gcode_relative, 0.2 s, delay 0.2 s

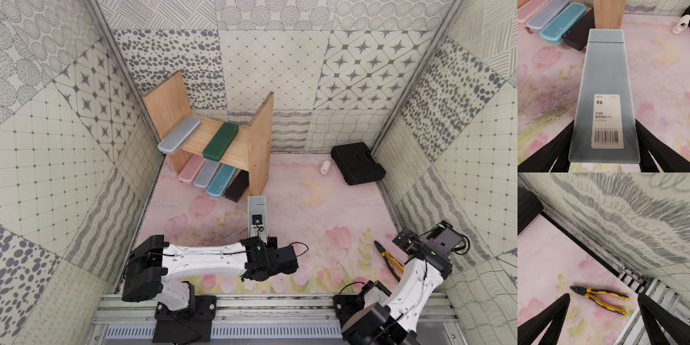R 152 -485 152, 41 -50 -76, -77 -64 0, 92. L 176 60 157, 71 3 -70, 6 -100 1, 70. Camera -122 63 898, 63 -1 -78, 0 -100 1

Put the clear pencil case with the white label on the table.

T2 G91 G1 X16.6 Y-37.1 Z-35.0 A0.5 B-0.2 C-2.7 S54.5
